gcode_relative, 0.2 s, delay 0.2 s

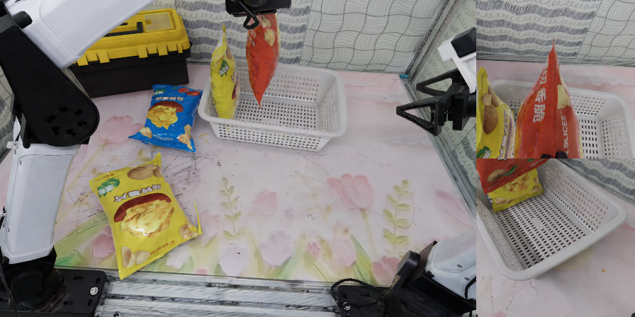R 327 -349 216, 57 68 -46, 76 -65 0, 93. L 432 -49 335, 81 -15 -57, -6 -98 17, 6. Camera -122 -27 556, 63 2 -77, 5 -100 2

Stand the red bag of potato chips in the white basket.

T1 G91 G1 X0.0 Y0.0 Z0.0 A0.0 B0.0 C0.0 S93.3
T2 G91 G1 X8.6 Y3.7 Z-27.3 A0.0 B0.8 C-0.2 S3.8
